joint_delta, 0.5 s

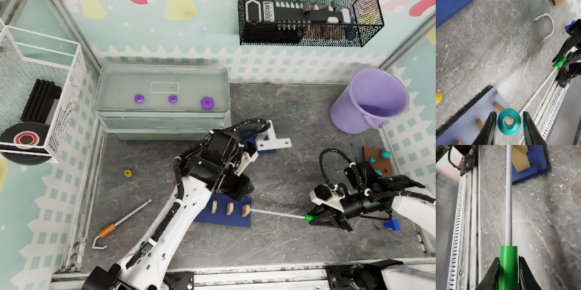R joints 7 86 44 -60 -50 -67, 171 -157 83, -22 74 -64, 87 -15 -47, 19. L joints -28 91 68 -46 37 4, 261 53 140, -3 -67 -74, -61 -58 55, 25. Camera 127 179 750, 40 -8 -91, -4 -100 7

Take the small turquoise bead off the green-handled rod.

R500500500500500500481 L475551443706505714475
